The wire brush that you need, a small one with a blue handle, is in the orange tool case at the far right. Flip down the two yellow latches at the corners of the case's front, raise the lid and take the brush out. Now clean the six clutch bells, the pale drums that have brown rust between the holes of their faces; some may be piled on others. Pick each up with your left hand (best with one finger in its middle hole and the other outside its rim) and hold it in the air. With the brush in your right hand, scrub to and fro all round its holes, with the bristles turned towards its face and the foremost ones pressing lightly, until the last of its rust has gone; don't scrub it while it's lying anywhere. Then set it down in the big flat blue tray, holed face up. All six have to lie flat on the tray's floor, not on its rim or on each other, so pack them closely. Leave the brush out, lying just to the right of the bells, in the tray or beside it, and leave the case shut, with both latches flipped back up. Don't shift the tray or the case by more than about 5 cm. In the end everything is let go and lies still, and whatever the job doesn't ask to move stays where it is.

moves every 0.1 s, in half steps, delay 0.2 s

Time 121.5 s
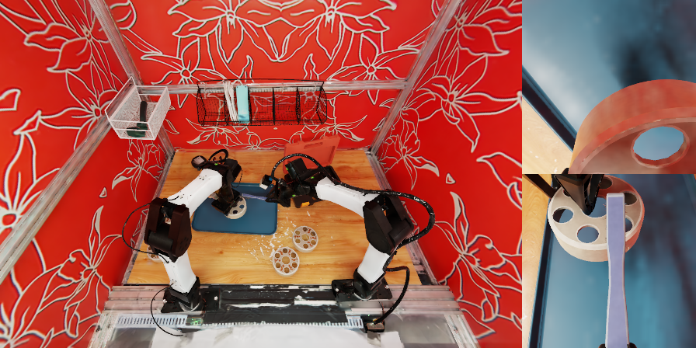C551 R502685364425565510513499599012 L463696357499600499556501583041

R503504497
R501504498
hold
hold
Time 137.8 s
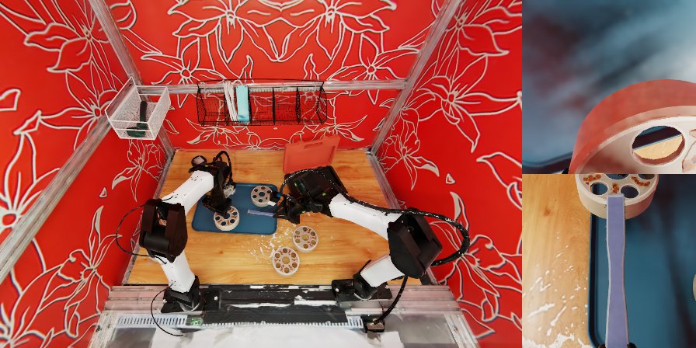C551 R508686345426567507510501600012 L455699356496600497586502449041

R495492491502508501490 L537474515508504494490
R496492492503506503490 L534474512508502494490
R498494490503506503490 L535474511508504494490
R496494489503506503490 L537472512508504494490
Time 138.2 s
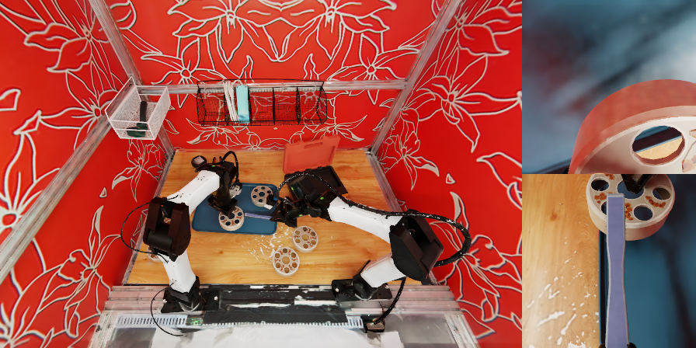C551 R506686343426567507511501599012 L459699356496600498584502446041

R496494489 L535472514508504494490
R499492494 L530472514508500494490
R503492500 L524472512508500494490
R506492502 L520472511508498494490
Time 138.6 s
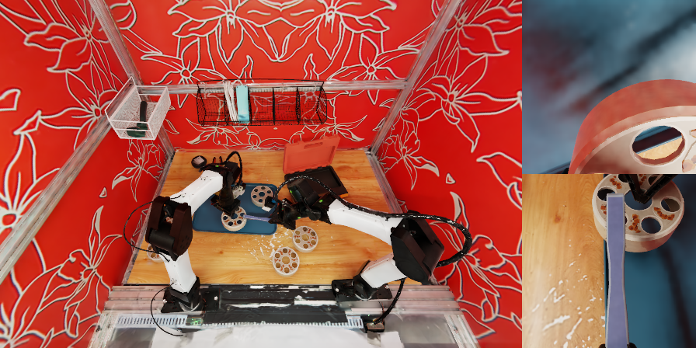C551 R505686341426567508511501599012 L462699356496600498582502443041

R504494501 L518472510508498494490
R506494499 L518472510508498494490
R506494499 L518472510506498492490
R504494501 L516474508505498494490
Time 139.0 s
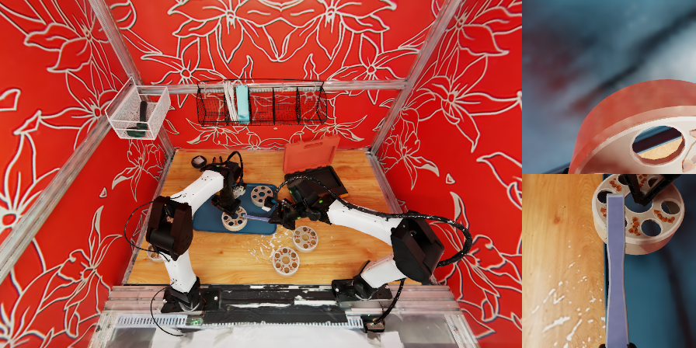C551 R505686341426567508512501599012 L462699357496600498582502443041

R502494501 L512480505504498495490
L507488498
L502494494
L501494496
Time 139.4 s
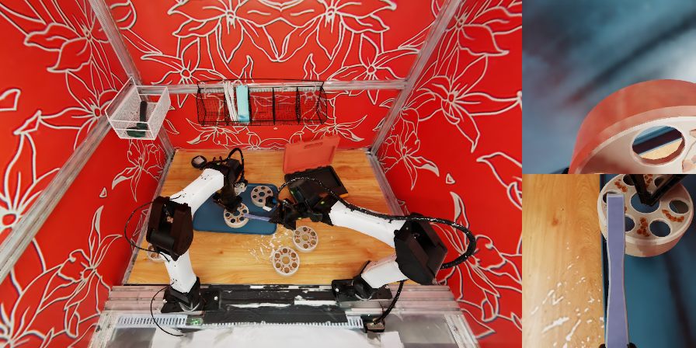C551 R505685341425566510513500599012 L464697359498600501583502444041

L500494500
L499494502
L500494503
L500496503
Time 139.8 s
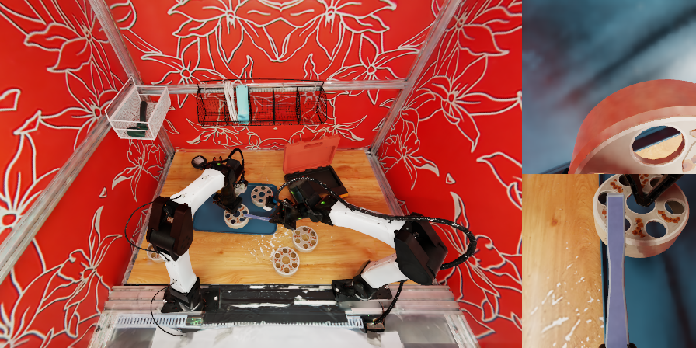C551 R505685341425566510514500599012 L464696358499600500583501444041

L500496503
L500496503
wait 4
R504512524499498494490
R506522549499496492490
R511532571497498487490
R512536583497498487490
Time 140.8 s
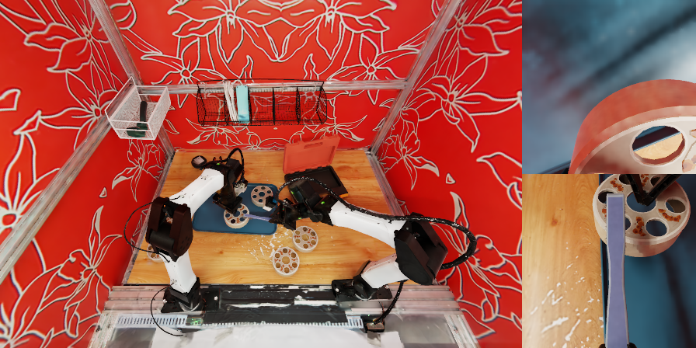C551 R505686343426567510513499599012 L464696358499600501583501444041

R493518572496496483490
R469502563495494481490
R449488546494494479490
R445490529495496475490
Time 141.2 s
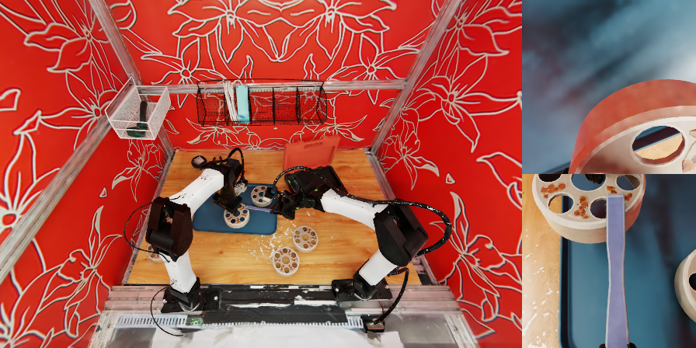C551 R505689357431572511515500599012 L464696358499600501583501444041

R451504496492496472490
R458516478490498471490
R485534477488500474490
R503546487488504477490
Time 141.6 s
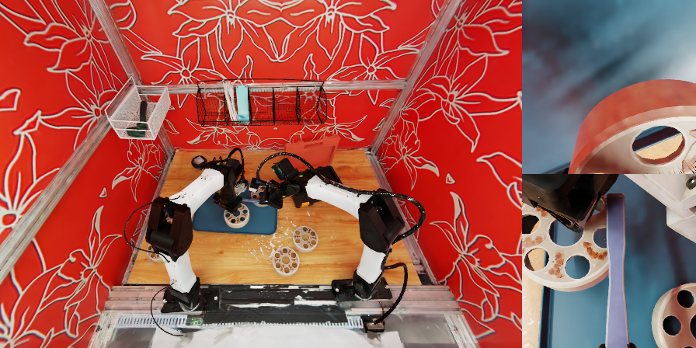C551 R494684360436577510511496599012 L465696358499600501583501444041

R517554501488506480490
R518558512488506480490
R512548517490506484490
R506538521492504488490
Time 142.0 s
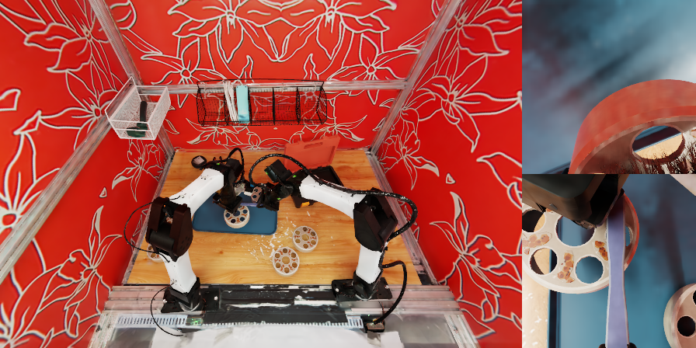C551 R493687359442581509512498599012 L465696358499600501583501444041

R509524495494502492490
R511510470494498495490
R518524491492502491490
R522538518490504484490
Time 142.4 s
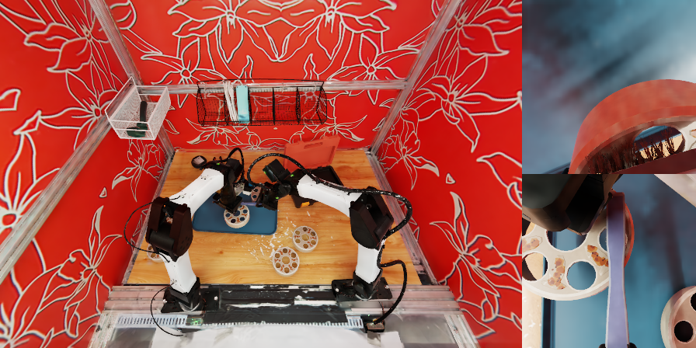C551 R492688360442581509512498599012 L465696358499600501583502444041

R516524503492502491490
R512510479494498495490
R519526495492500491490
R526540519490504484490
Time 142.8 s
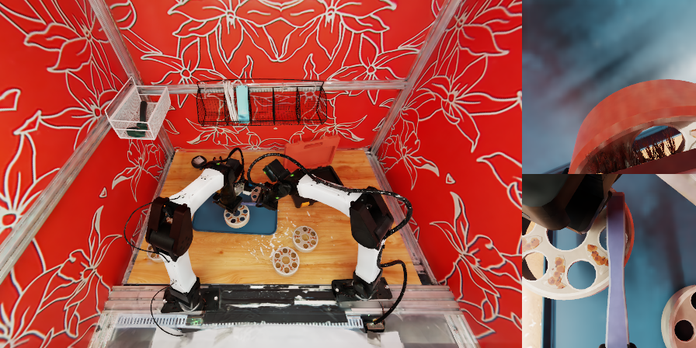C551 R492688360442581509512498599012 L465696358499600501583501444041

R529514509492502488490 L498500499500490500490
R536490488494500492490 L498500499500482500490
R539482475495500493490 L498500499500478500490
R540490473497498497490 L498500499500472500490
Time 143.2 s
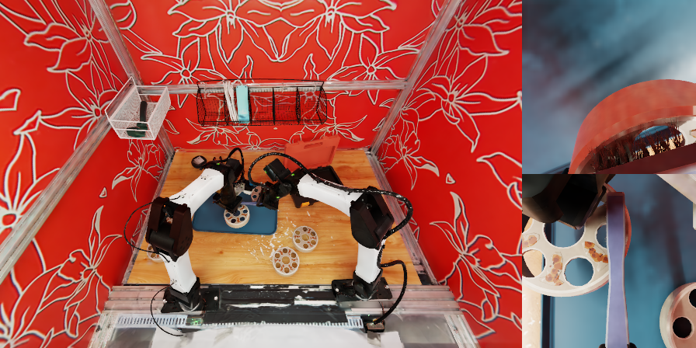C551 R493688361442581509513499599012 L465696358499600501584501445041

R534502484500496503490 L498500499500466500490
R529522490497496500490 L498500499500472500490
R520530491495496496490 L500500500501482498490
R522524505497498495490 L500500500501490498490
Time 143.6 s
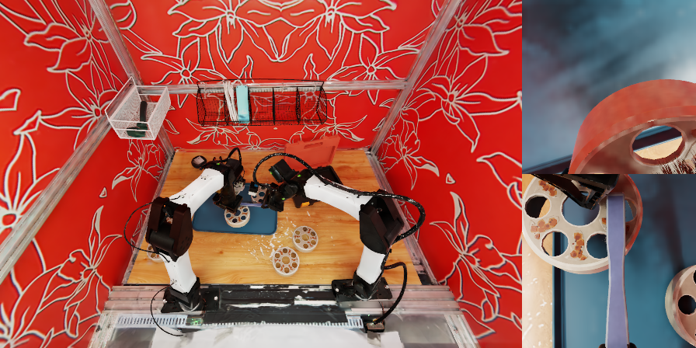C551 R499687357443582508514500599012 L464696358499600500590501457041

R534530512496502489490 L500500500501494498490
R537528518496502489490
R536526519495502491490
R517518501494498495490
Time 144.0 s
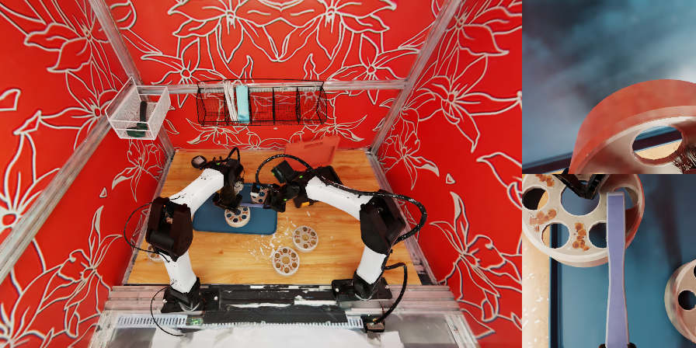C551 R501688359443581509514498599012 L465696358499600501592501460041

R498510483494494498490
R510518490492496494490
R529528506493500489490
R518520494494498492490
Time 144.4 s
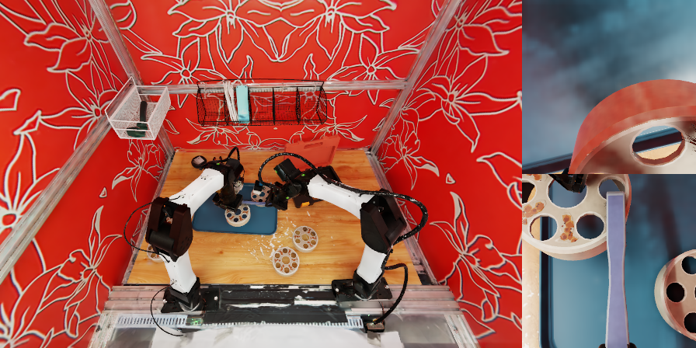C551 R502688360443581510514498599012 L465696358499600501592501461041

R501512480494494498490
R516520490492498491490
R536530506490504487490
R531518494492502488490 L500502500499492502490
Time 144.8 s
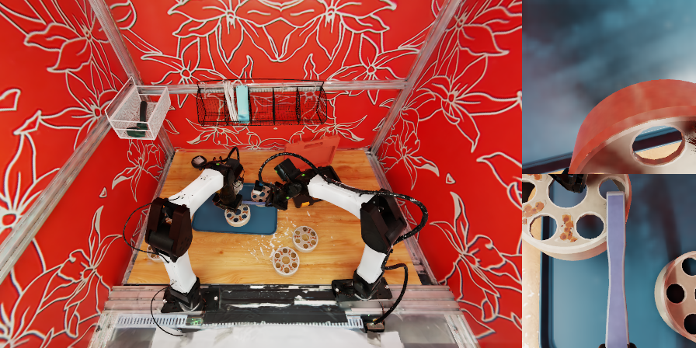C551 R502687360442581510514498599012 L465696358500600502592501461041

R522508482492500491490 L500502500499486502490
R517502473492500491490 L499502502499482502490
R514496470494500492490 L499502502499482502490
R510494472495500493490 L499502502499484502490
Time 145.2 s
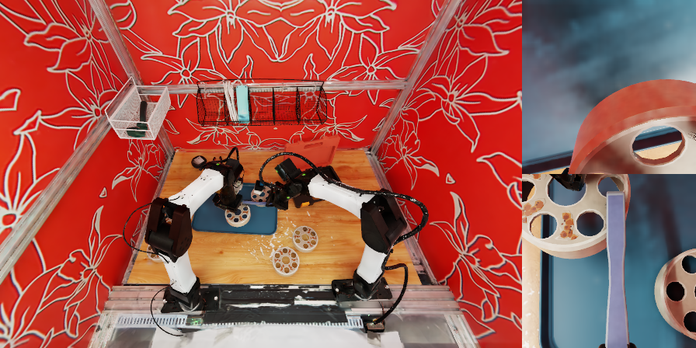C551 R503687360443582509514498599012 L465696358500600501594501465041

R504492473 L499502502499486502490
R503492474494500498490 L499502502499486502490
R505498481 L499502502499490502490
R507506485496500499490 L499502502499480502490
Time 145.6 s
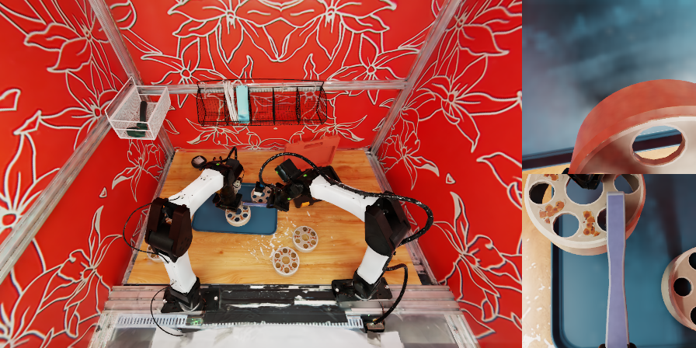C551 R503685357443582509513498599012 L465696358500600501596501472041

R506516487497498500490 L499502502499468502490
R505516488 L499502502499468502490
R501508493 L499502502499476502490
R499502494 L497502503500486500490
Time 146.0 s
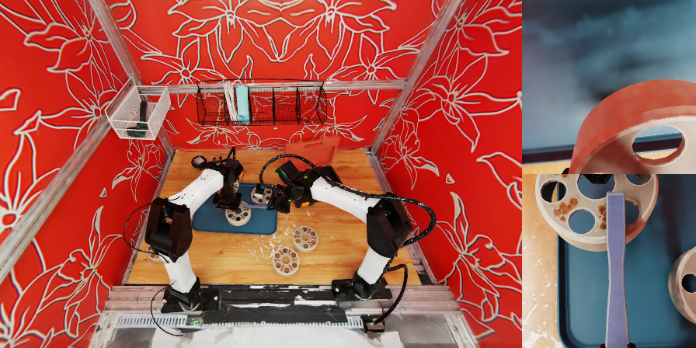C551 R504687356444582508513499599012 L465696357499600501599501483041

R499500494 L497502503500492500490
R501500493
R501500493
R501500493
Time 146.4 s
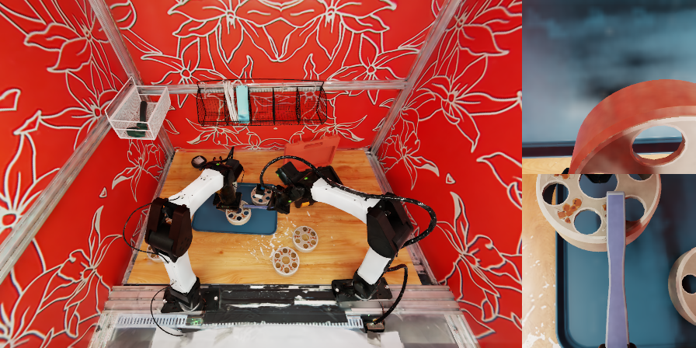C551 R504687356443582509513498599012 L465696357500600501599500488041

R501500493
R501500493
R501500493
R501500496
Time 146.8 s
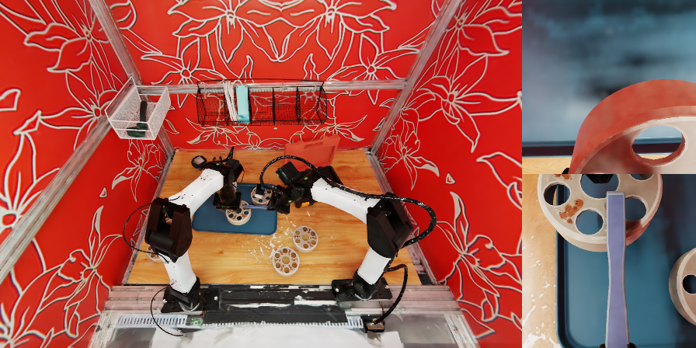C551 R504687356443582509513499599012 L465696357500600501599500489041

hold
hold
hold
hold
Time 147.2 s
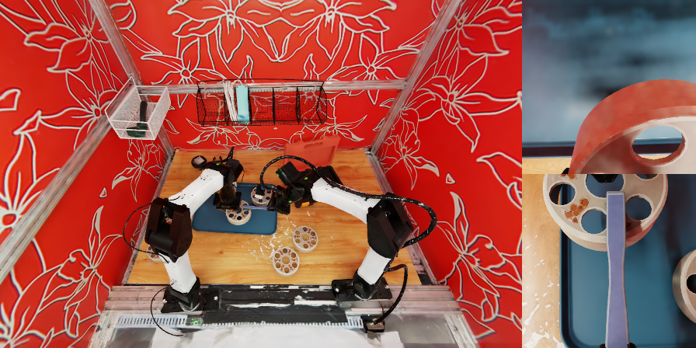C551 R504687355443582507513500599012 L465696358500600501599500489041

R503508503498500496490 L500502500499496502490
R507514504496500492490 L500502500499490502490
R519520505496502489490 L500500500499490502490
R532526505496502486490 L499502502499492502490
R538524508496504486490
R540524507496504486490 L502500504
R522516505496502492490 L502500504
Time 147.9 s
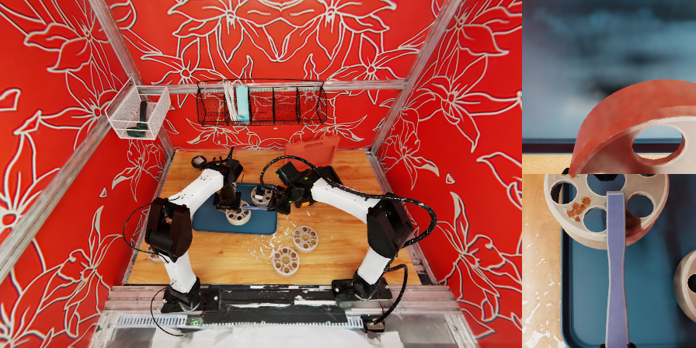C551 R504687355443582507512499599012 L464696357499600500600501493041

R502508501498500496490 L502502504
R516516503496502492490 L499500504
R536524506495506488490 L499500504
R521516507496504492490 L499500504
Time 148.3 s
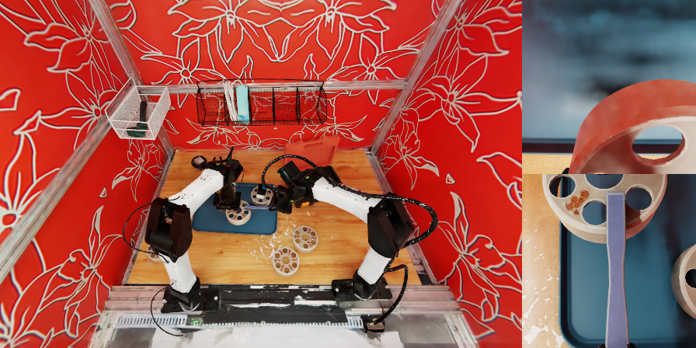C551 R505687355444582507512500599012 L464696357499600500600501494041

R502508501498500496490 L502500504
R516516503496504492490
R536524506496506486490
R517508496496506489490 L500500500501486498490
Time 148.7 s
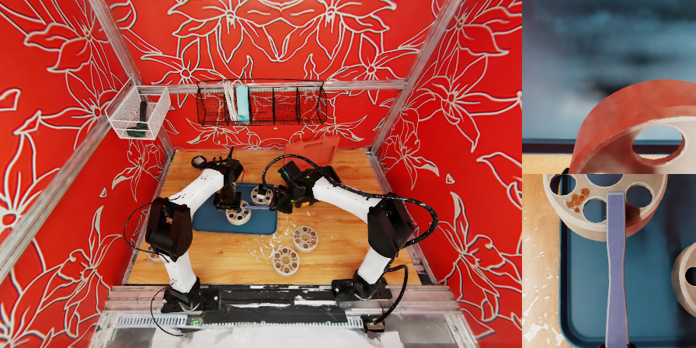C551 R506687355444582507512500599012 L465696357499600500600501494041

R491490480498504493490 L500500500501472498490
R481482476499504494490 L500500500501470498490
R476490485501502498490 L500500500500462500490
R477498502503502503490 L500500500500454500490
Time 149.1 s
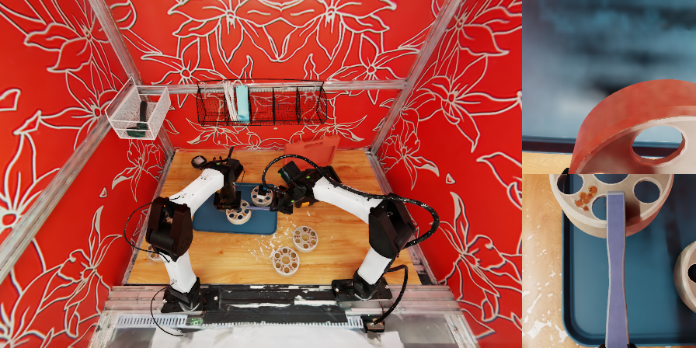C551 R506687353445583506511501599012 L464696358499600500600501500041

R492510519503506500490 L501500498501450498490
R501520527501506498490 L500500500501452498490
R514528517498508493490 L501502498500466500490
R529536509496508489490 L500502497500478500490
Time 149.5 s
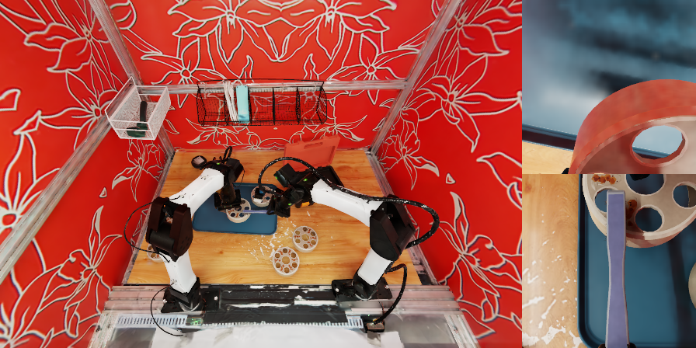C551 R503686350445583505509501600012 L464696358499600500598501521041

R534534502496506489490 L500502497500490500490
R540528502498506490490
R526506509499506494490
R508486519504504501490
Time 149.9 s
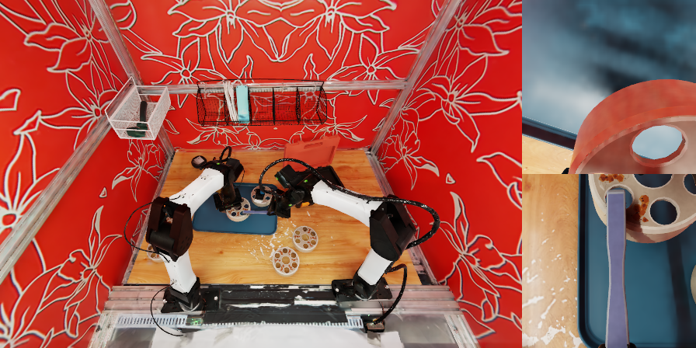C551 R505687350444583504510501599012 L464696358499600501595501532041

R490496528
R479506535504504498490
R496518527501504493490
R514532517496506486490
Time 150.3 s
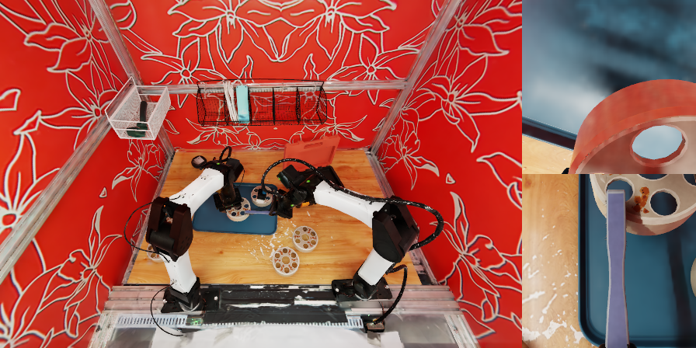C551 R505686350444583505510501599012 L464696358499600501594501533041

R531530507496506486490 L499500494
R537526502498506490490 L499500494
R521516507499504494490 L500500497
R501506514503504500490
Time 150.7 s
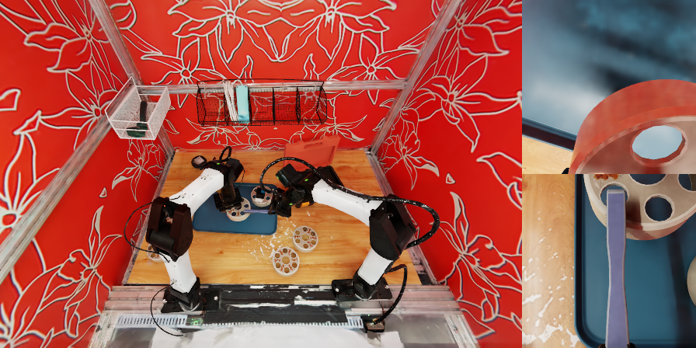C551 R505688351445583504510501599012 L464696358499600501594501533041

R514514509499504494490
R533524498496506486490
R508508494496508489490 L500498497500488500490
R481490485498506490490 L500498497500478500490
R460478485499506492490 L498498499500468500490
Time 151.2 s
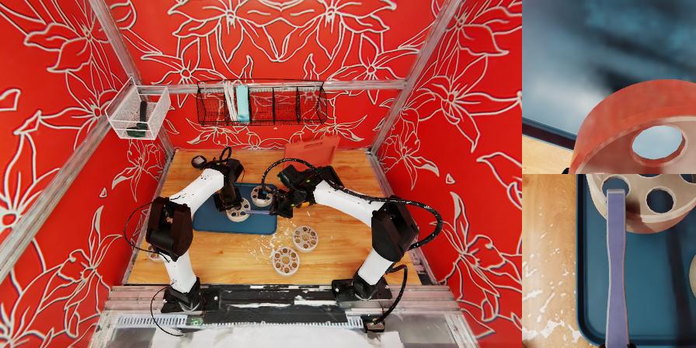C551 R506688350445583505511502599012 L464696358499600501594501534041

R462478492499506494490 L500498500501474498490
R464488509500508497490 L500498500501466498490
R469508519500510497490 L500498500501458498490
R467518524501508496490 L498498499500448500490
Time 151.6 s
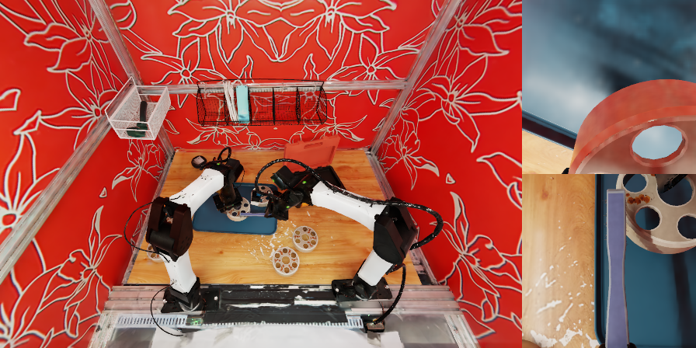C551 R501683346445583504509501600012 L464696358499600500590501544041

R461516522503506497490 L498498499500442500490
R459508534504506501490 L498498499500442500490
R463504539507508504490 L497498500500446500490
R468504541507508504490 L497498500500456500490
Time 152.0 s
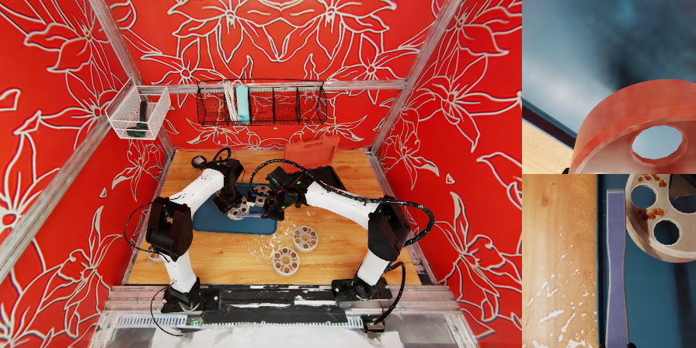C551 R496685346446584502509503600012 L464696358499600500575501566041

R474508541506506502490 L497498500500462500490
R477510541506506502490 L498498499500468500490
R478510542506506502490 L498498499500470500490
R481510542506506502490 L497498500502472501490
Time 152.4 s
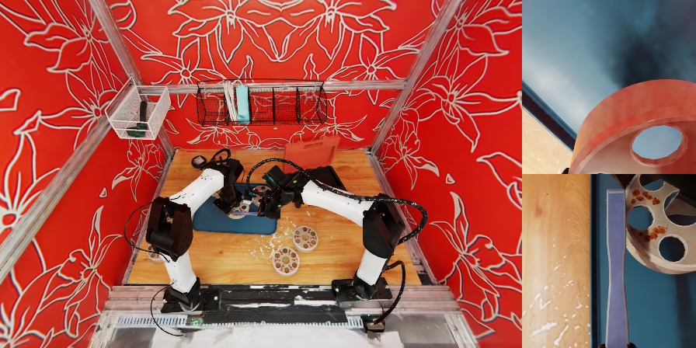C551 R494685348445583504510502600012 L465696357500600499561500579041

R480510543506506502490 L497498500502474501490
R484506538506506502490 L497498500502482501490
R485506534504504501490 L497498500502488501490
R486502533506504502490 L497498500502494501490
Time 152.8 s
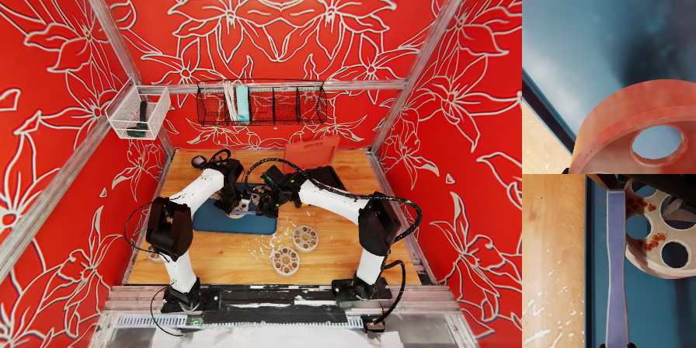C551 R493686349445583504510502600012 L465696357500600499551500586041

R486502533506504502490
R487502531506504502490
R487502531506504502490
R487502528506504502490
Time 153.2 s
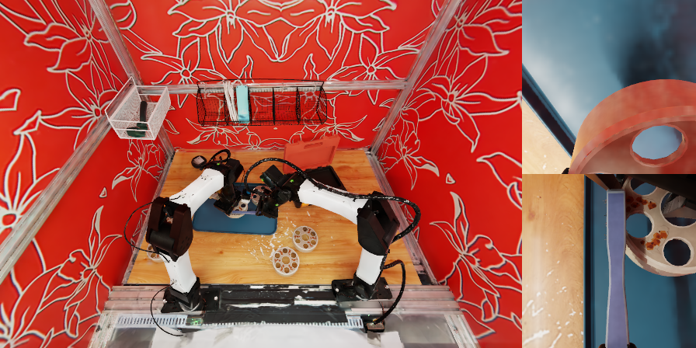C551 R492686350445584504510502600012 L464696357499600500550501587041

R495502519
R502504510
R505502504
R504502501
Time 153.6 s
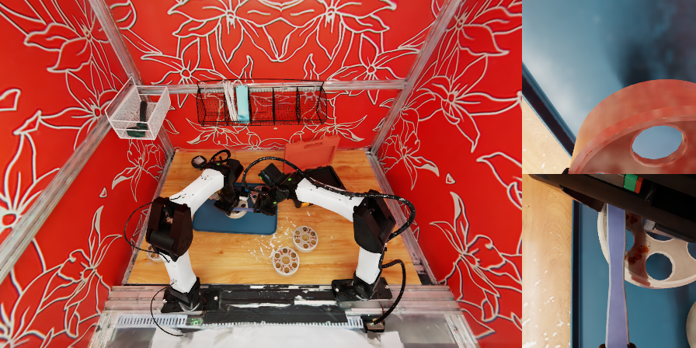C551 R490686353444583506511500599012 L465696357500600499549501587041

hold
hold
hold
hold
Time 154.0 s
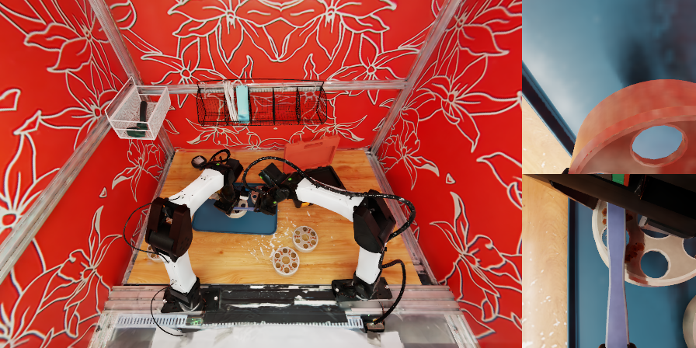C551 R491686354444583507511499599012 L465696357500600500549500587041

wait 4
R505512497498500493490 L500500500499496502490
R509522495496502486490 L500500500500494500490
R511526483493500486490 L500500500500494500490
R513526472490498487490
R513526469492498488490
